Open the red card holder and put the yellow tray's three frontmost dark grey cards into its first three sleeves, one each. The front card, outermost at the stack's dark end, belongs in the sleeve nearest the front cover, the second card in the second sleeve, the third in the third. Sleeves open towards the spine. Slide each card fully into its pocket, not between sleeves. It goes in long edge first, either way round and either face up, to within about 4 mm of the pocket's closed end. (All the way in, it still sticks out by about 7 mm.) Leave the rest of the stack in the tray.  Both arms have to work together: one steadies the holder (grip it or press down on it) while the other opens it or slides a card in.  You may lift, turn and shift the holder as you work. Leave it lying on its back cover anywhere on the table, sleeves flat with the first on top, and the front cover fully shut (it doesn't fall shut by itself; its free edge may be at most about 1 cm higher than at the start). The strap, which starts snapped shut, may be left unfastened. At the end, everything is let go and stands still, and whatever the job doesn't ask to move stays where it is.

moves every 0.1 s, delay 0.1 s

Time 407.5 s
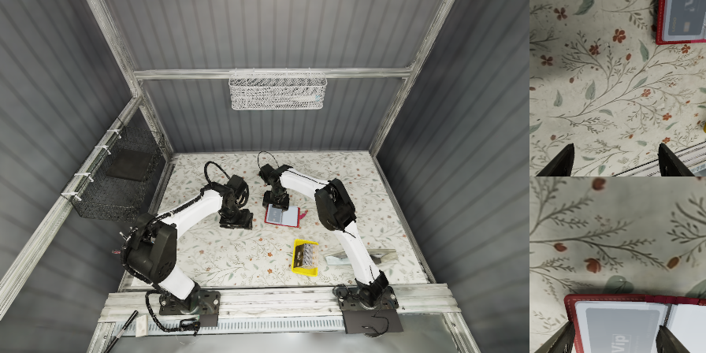C550 R504716384491600499599508485065 L472696351523597502596478482071

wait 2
R501500501500500499508
R501500500500500499508
R501500501500500499505
hold
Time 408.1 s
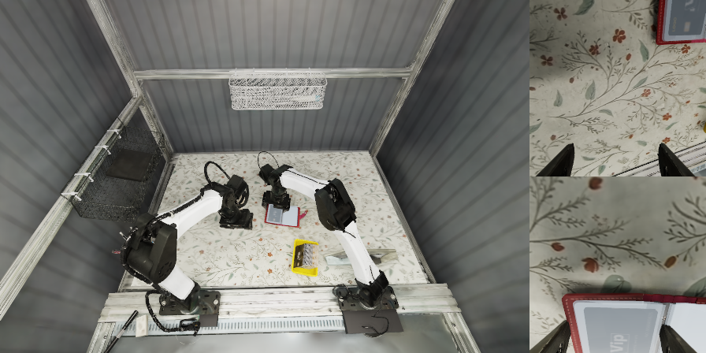C550 R505716384492600499599508485072 L472696351523597502596478482071

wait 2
R500491501
R500481501
R505477500504494503500
R510476500509488506500
